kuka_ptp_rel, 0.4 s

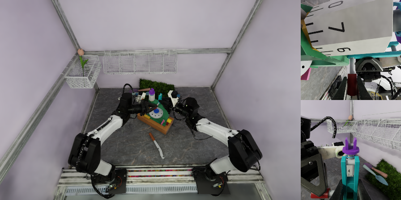R joints 30 85 51 36 -28 0, 367 -18 293, 55 83 1, 83 -55 0, 21. L joints -26 85 57 11 55 -64, 332 26 268, 21 -96 -17, -14 -21 97, 13. Camera -113 59 888, 63 -1 -78, -2 -100 0

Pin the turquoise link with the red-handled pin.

R: GRIP(14.0)
L: PTP_REL {A1 -0.22, A2 0.81, A3 0.68, A4 0.22, A5 -0.21, A6 -0.11}
L: GRIP(7.4)
